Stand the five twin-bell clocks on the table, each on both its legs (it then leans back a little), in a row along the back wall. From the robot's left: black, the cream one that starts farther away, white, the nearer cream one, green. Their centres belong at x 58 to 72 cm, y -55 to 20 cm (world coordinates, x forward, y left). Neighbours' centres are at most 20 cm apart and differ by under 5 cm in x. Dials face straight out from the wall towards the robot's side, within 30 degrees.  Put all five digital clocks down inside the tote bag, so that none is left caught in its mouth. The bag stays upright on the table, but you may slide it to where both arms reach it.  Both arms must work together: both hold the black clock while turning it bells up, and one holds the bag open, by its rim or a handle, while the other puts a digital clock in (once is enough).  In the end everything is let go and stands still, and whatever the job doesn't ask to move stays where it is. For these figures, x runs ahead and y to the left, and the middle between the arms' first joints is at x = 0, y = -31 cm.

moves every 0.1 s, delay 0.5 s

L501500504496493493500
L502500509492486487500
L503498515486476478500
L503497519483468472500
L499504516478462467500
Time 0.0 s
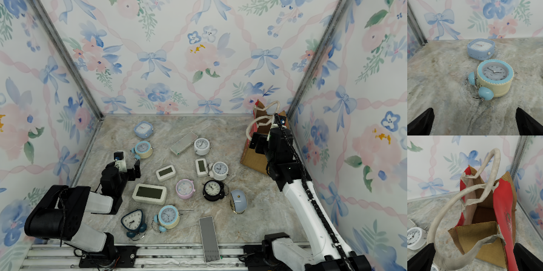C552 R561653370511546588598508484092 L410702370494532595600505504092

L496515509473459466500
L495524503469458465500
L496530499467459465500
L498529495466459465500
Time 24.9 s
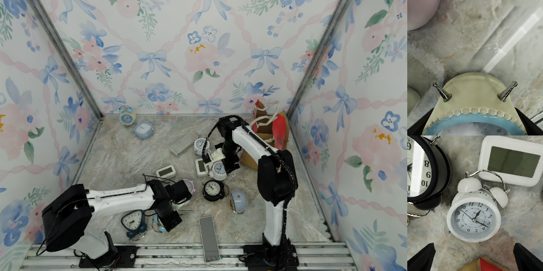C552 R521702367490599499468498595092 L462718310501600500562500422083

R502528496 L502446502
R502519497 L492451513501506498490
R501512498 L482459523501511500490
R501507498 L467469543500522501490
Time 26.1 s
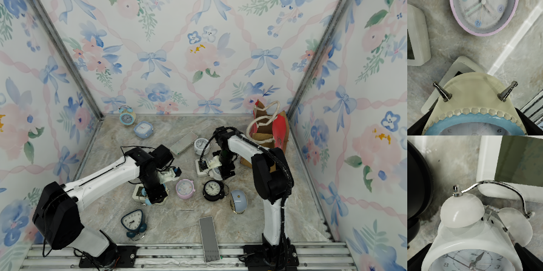C552 R520717366490599498471499596092 L446697336500600500543500410083

L467517556500542500490
L480523536500532500490
L491525522501523500490
L500521511502515499490
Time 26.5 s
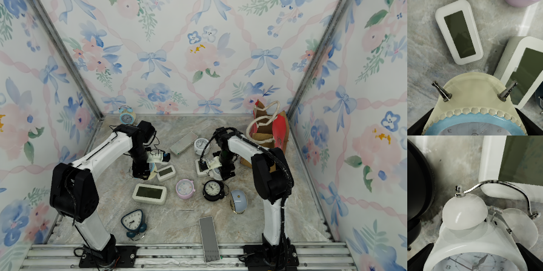C552 R520717365490599498471499596092 L431697361499600500505500400083

L503519507502510499490
L503520504502506499490
L503521503501504499490
L504520502501503499490
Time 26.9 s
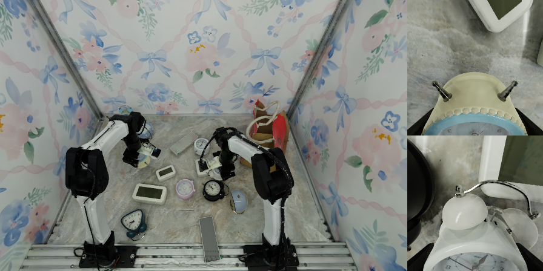C552 R520717365490599498471499596092 L421706374499600498476498403083

L504520503502503499490
L504513503502503499490
L503507503502503499490
L503501505502502499490
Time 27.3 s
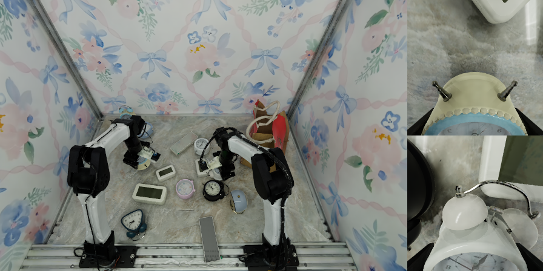C552 R520717365490599498471499596092 L421712375499600499470498405083

L503500503
L504500501
L504500501
L503500501
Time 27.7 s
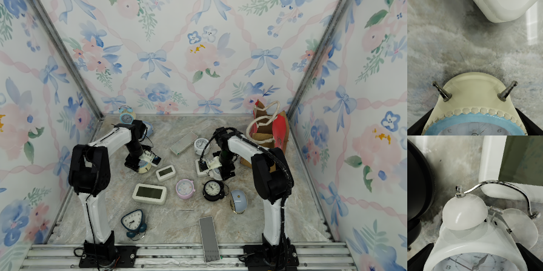C552 R520717365490599498471499596092 L421717375499600499469499405083

hold
hold
hold
hold
R500500500500499500470
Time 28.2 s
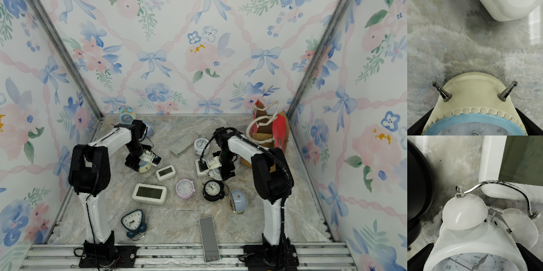C552 R520717365490599498471499596092 L421717375499600500469500405083

R500500500500499500470
R500500500500500500483
R500500500500500500483
R500500500500500500483
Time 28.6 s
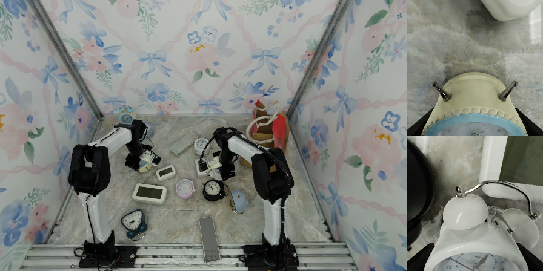C552 R520717365490599497471500596092 L421717376499600500468500405083

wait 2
R500484500
R500468500
R499454501
R498444502
R489446488502514501490
R480449473501527501490
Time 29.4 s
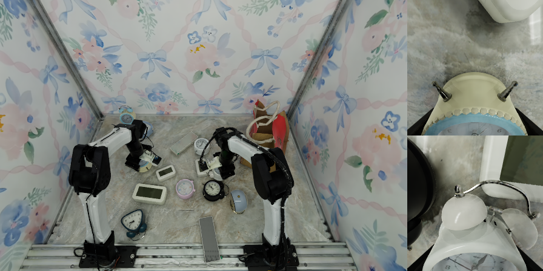C552 R520717365491600497471500596079 L421718376500600500468500405083

R466457455501546501490
R457464446501561502490
R455477442500572502490
R455484447500579503490
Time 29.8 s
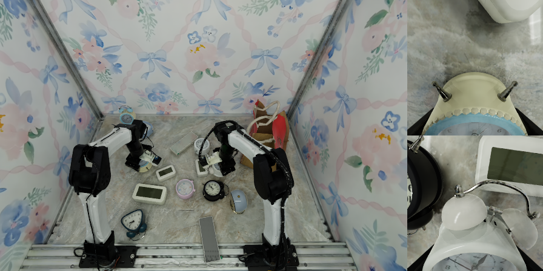C552 R519706366491600497473501596079 L421718376500600500468500405083

R456493453501582503490
R455497453502584503490
R451499450503587503490
R446500448505591504490
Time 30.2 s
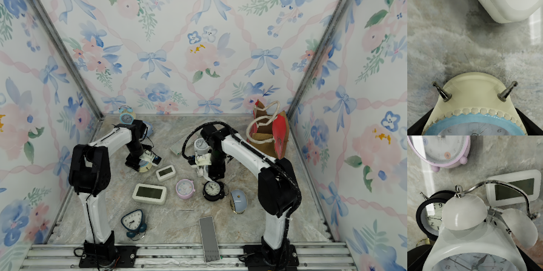C552 R505696348492600501513500599079 L421718376500600500468500405083

R443503446505595504490
R439506444504598503490
R439511447504596503490
R441514448504593502490
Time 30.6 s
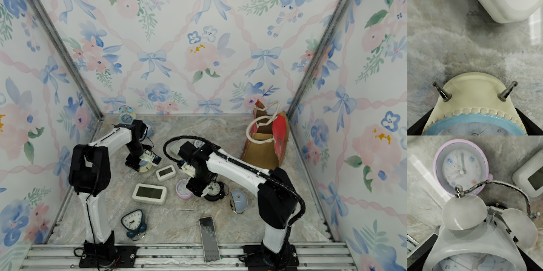C552 R493696331497600503568500573079 L421718376500600500468500405083

R456521460504577502490
R469528474504560501490
R485529490504541501490
R493525506505525502490
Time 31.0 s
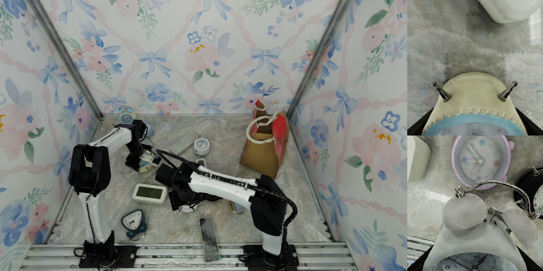C552 R479698316499600506598500519079 L421718376500600500468500405083

R496520512505516503490
R497521512505510502490
R497523512505507502490
R498525512505505501490
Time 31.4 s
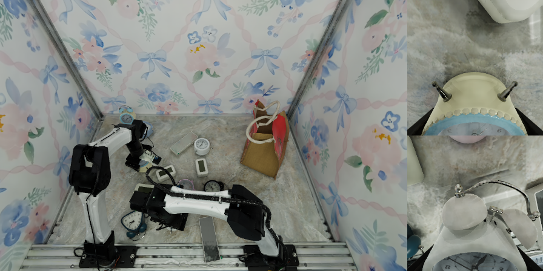C552 R469706302505600506594497465079 L421718376500600500468500405083

R498518512505504501490 L500499500500500500514
R497511512504503502490 L500499500500500500509
R496505512504503502490 L500499500500500500508
R497503511504502501490
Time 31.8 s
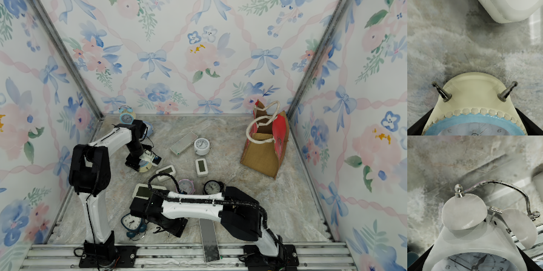C552 R469712302505600506589498455079 L421718376500600500468500405083

R499502511504502501490
R499502511504502501490
R500502510503502500514
R500502507502502500513
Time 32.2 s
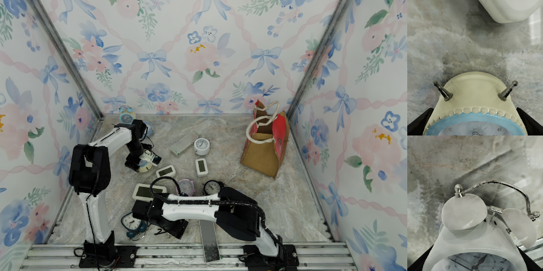C552 R469716302505600506589499454079 L421717376500600500468500405091

R500502503501501500511
hold
R500502499
R501502498
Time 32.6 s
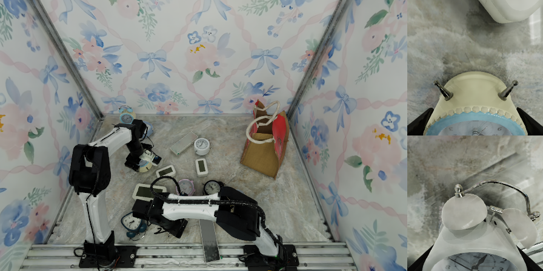C552 R468716304504600508588501453080 L421717376500600500468500405091

R502502498 L499487499
R501502498 L500473499
R501488498 L500460500
R500474499 L500452500
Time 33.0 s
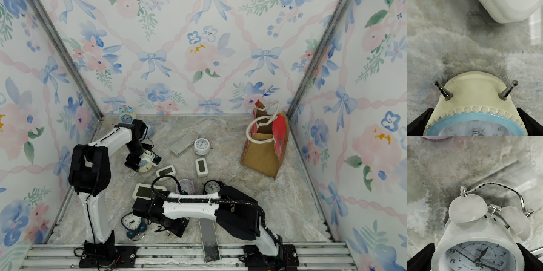C552 R468716305503599510588502452091 L421717376500600500468500405091

R500459499 L507457487500495502500
R499448499 L514462474500491503500
R512438495501499504500 L528472452499481507500
R525431491502499507500 L537482436499472510500
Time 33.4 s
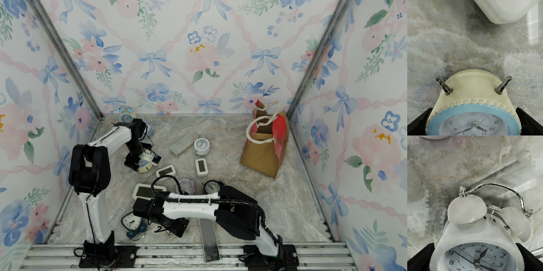C552 R468716305504599510588502452091 L421713376499600499468499405091

R540420487503499512500 L541490426498464512500
R548414486505500517500 L541494427499458513500
R552416484506500519500 L539495430501455514500
R552421483506499519500 L538496430502453515500
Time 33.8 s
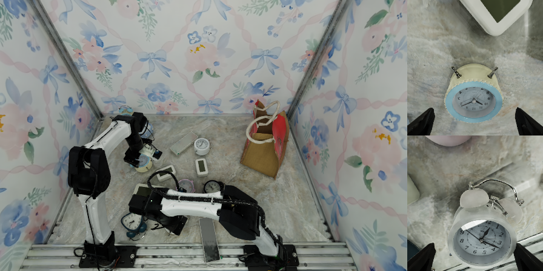C552 R467707305503599510588502452091 L427703371498600499472498404091

R550425483506499518500 L538495429502452515500
R551428483506499517500 L538495428502451515500
R549434484505499516500 L535494431501452514500
R547436485505499516500 L534496433500454513500
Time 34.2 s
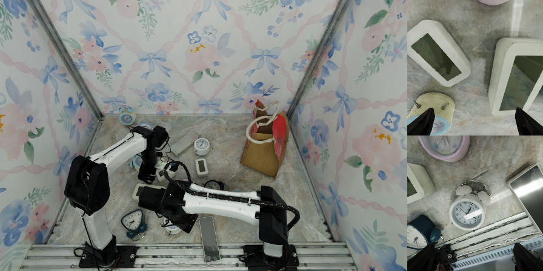C552 R480683303487598514586518452091 L445702347487599491500491400091

R537445489505500514500 L526497447499460512500
R531454491504500511500 L522499459499466510500
R520472494503500507500 L510498477500476507500
R512485497502500504500 L502498490501484505500
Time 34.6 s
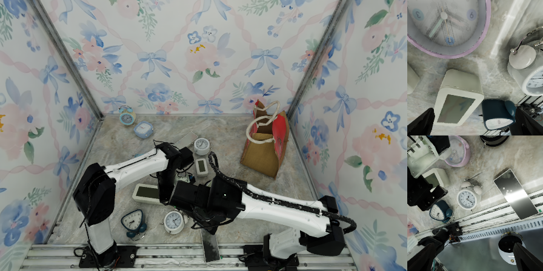C552 R495661298469593519581536454091 L461702324478596485537494407091

R507491498501499503500 L498497498501490504500
R505491498501499503500 L497498501501494503500
R504491498501499504500 L497498502501496502500
R503490498501499504500 L497499502501497502500
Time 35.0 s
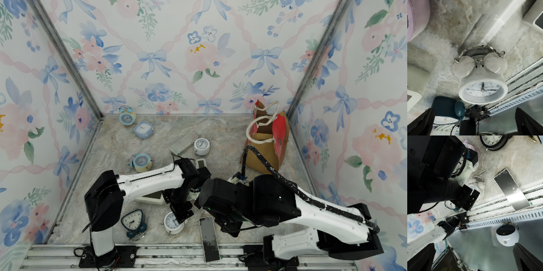C552 R504647295459588523576547455091 L471702309476594477563497422091

R502490498501499504500 L498499502
R502491499501499504500 L498499502
R501495500 L498499502
L498500502
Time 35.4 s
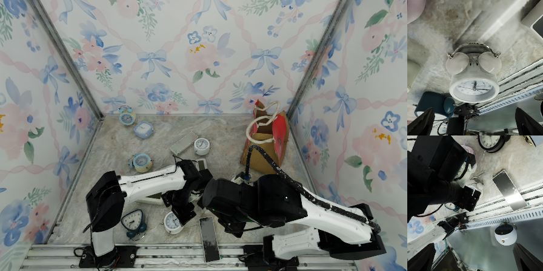C552 R505648295460589523576546455091 L471702308476594475568499427091

L499500502
R498501500
R498501500
R498501500
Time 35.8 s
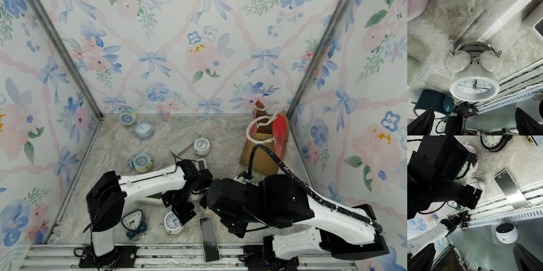C552 R506645294456587523575549455091 L471701308475594475569499428091

R498501500
R498501500
R498501500
R498501500
R498501500
R498501500
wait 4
L502510501
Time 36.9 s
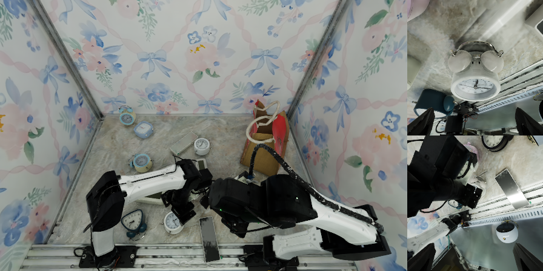C552 R506645294456587523575550456091 L470701308475594475570500428091

L505519502
L505526503
L504529502
L502529501
L502528501
L501527500
L500527500
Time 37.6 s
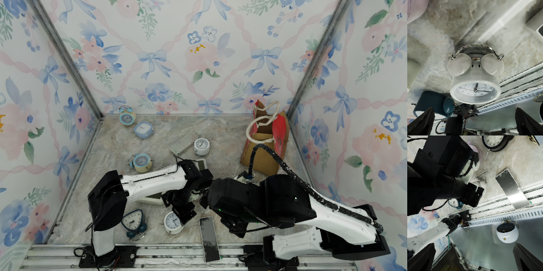C552 R505645294456587523575550456091 L471704308474593475570500428091

L500519500
L501513501
L502507501
L501505500
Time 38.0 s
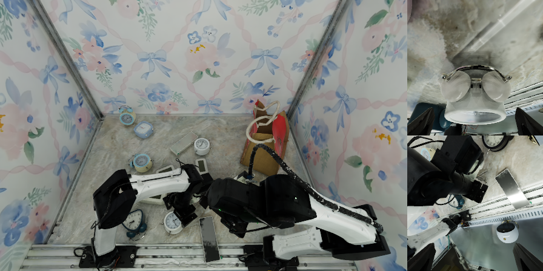C552 R505645294456587523575550456091 L471712308473593474570500428091

L499505499
L499505499
L499504499
L500502499
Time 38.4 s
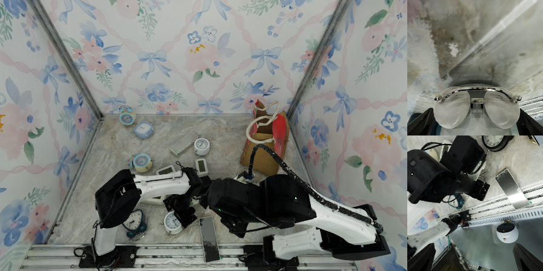C552 R506645294456587523575550456091 L471716308475593475570500428091

hold
hold
hold
hold
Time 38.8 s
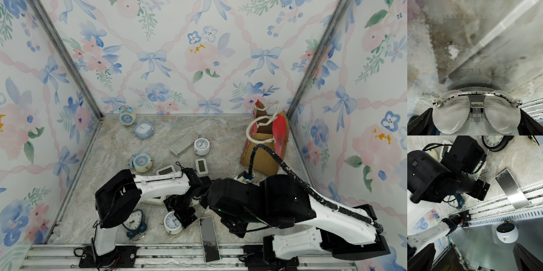C552 R506645294456587523575550456091 L471717308475593475570500428091

R488507495509494505500 L499500500499500500471
R476515490517489510500 L499500500500500500471
R461520485527483516500 L500500499500500500483
R450514488533482524500 L500500500500500500487
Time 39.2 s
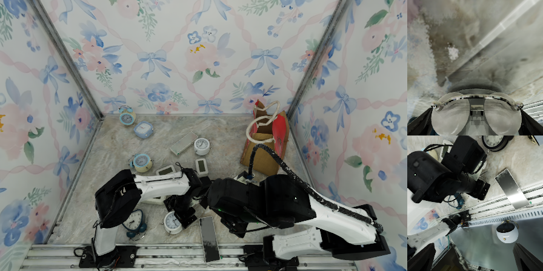C552 R506645294456587523575550456091 L471717308475594475570500428091

R450503493531485526500 L499484500500500500487
R453494497526488526500 L500468500500500500487
R466480503517495522500 L499454500
R478476504510498517500 L500443501
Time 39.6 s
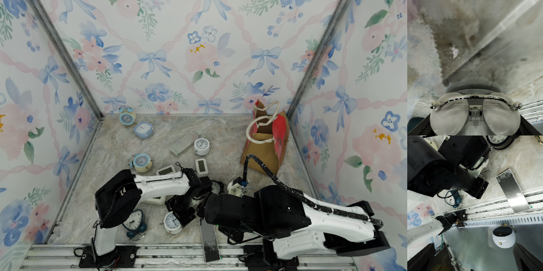C552 R502654289452584527579554473091 L471717308475594475570499428076

R487476504505500512500 L493443515504498497490
R493482503502501508500 L485445530508497496490
R497488502501500506500 L476451554514494493490
R498490502500500505500 L473454571519493490490
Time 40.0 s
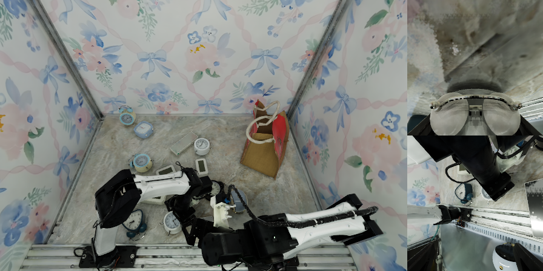C552 R491662286434566536572570503091 L472714309474593475570500428076

R499491501500500504500 L473458581522493488490
R500495501 L476461586525495487490
L480466590527496486490
L483468592529496485490
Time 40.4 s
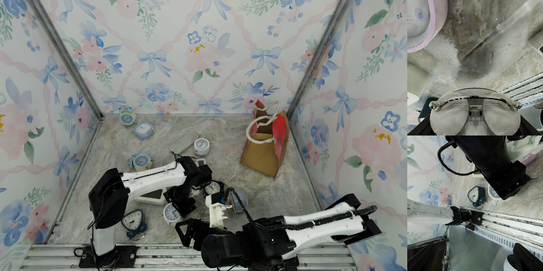C552 R488658287430559539566575506091 L470701317480596479573501431076

L484470596531496484490
L486470599532495483490
L487472603533495483490
L489474606533495483490
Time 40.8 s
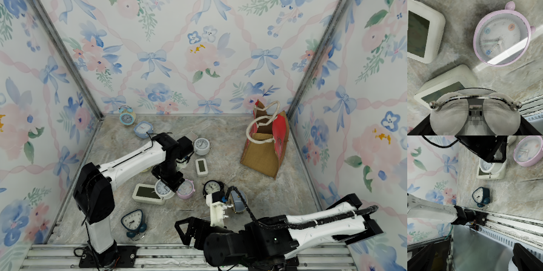C552 R487656287427557539564577507091 L459693342490599496581505441076

L491477608533495483490
L492478609533495482490
L492473610534495482490
L492467612536495481490
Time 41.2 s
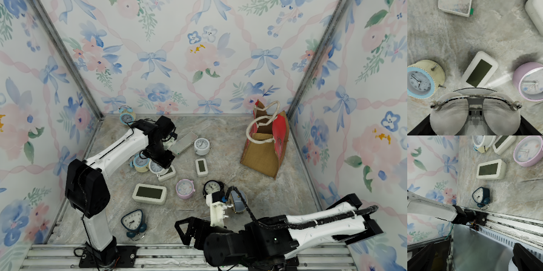C552 R487656287427557539564577507091 L449689368501598519587508451076

L491463613538495481490
L490460613538494481490
L492462607537494483490
L494464602535495483490
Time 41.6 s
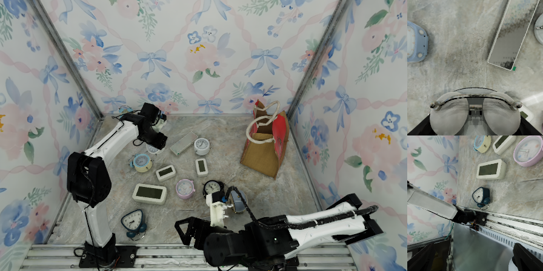C552 R487656287427557539564577507091 L440692395509591540592508462076

L501473581530497486490
L506480565525499489490
L510486548519500492490
L513487541517501494490
